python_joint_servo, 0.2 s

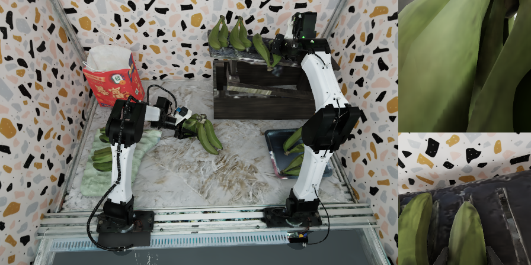R joints 0 116 126 -43 -5 20, 570 -281 336, 84 9 -54, -11 -94 -33, 35. L joints -14 134 81 -20 76 69, 382 43 48, -16 -96 -22, -99 15 6, 60. Camera -179 46 851, 56 -2 -83, -3 -100 0
right.servo_j([0.008, 2.029, 2.207, -0.747, -0.081, 0.353])
right.gripper.move(0.035)
left.servo_j([-0.241, 2.347, 1.422, -0.349, 1.334, 1.201])
left.gripper.move(0.060)

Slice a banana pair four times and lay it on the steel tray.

right.servo_j([-0.035, 2.011, 2.196, -0.680, -0.080, 0.350])
right.gripper.move(0.029)
left.gripper.move(0.054)
